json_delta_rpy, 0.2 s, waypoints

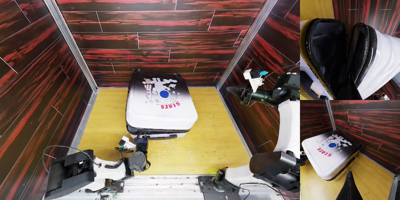R 349 -325 389, 66 68 -32, 72 -70 -2, 0. L 234 103 180, 100 -3 -2, 2 1 100, 0. Camera -46 58 797, 63 0 -78, 0 -100 -1

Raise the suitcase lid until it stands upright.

{"right": {"position": {"x": -0.5, "y": 0.2, "z": 0.7}, "rotation": {"roll": -0.1, "pitch": -0.1, "yaw": -0.3}}, "left": {"position": {"x": -0.4, "y": 1.6, "z": -3.0}, "rotation": {"roll": 1.0, "pitch": 0.4, "yaw": 0.1}}}
